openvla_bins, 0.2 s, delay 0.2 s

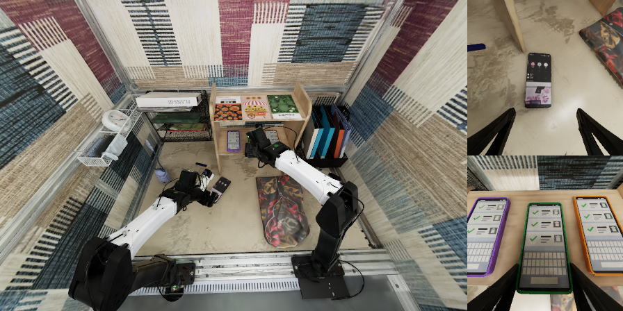R 112 -36 762, 0 -17 99, 100 -2 0, 70. L -121 183 750, 42 15 90, 83 33 -44, 89. Camera 799, -1 -63 -78

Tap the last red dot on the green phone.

128 128 130 128 128 128 157 126 133 134 131 126 129 255
